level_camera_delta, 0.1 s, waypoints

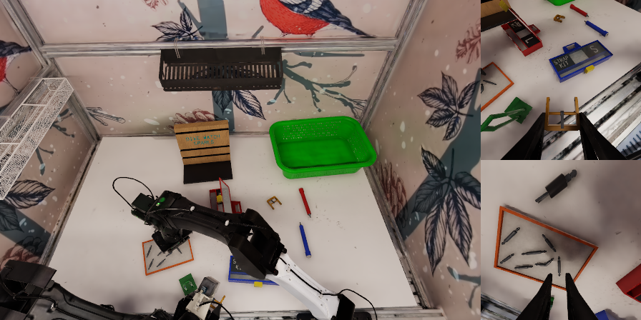R -212 833 345, -8 100 4, 75 4 66, 16. L -86 793 168, 38 67 64, 86 0 -52, 46. Camera 876, -1 77 63, 100 1 0

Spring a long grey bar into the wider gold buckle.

R498521500499500500499 L500500500500501500454
